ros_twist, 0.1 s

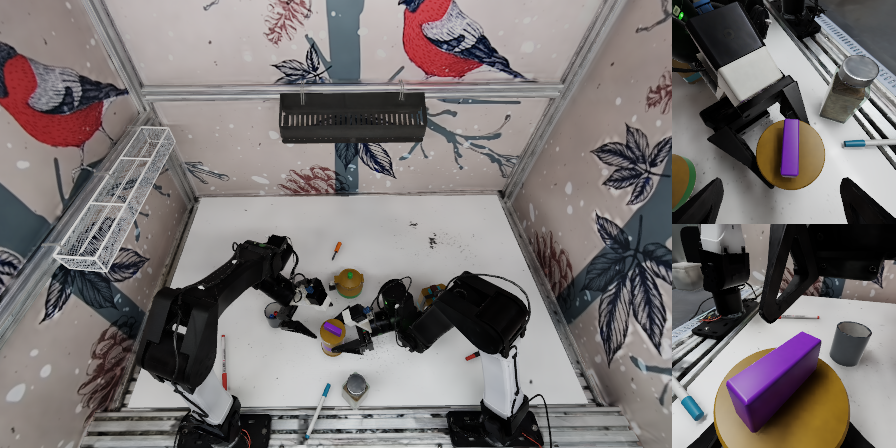R 193 58 67, -22 96 -16, 98 22 1, 58. L 214 90 130, -32 -73 -60, -90 43 -4, 83. Camera -119 49 883, 64 0 -77, -1 -100 -1

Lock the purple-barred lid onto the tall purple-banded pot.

right_twist: {linear: {x: 0.000, y: -0.005, z: 0.005}, angular: {x: 0.00, y: 0.00, z: 0.00}}
right_gripper: {position: 0.047}
left_twist: {linear: {x: -0.035, y: 0.040, z: -0.089}, angular: {x: -0.39, y: 0.20, z: 0.54}}
left_gripper: {position: 0.084}
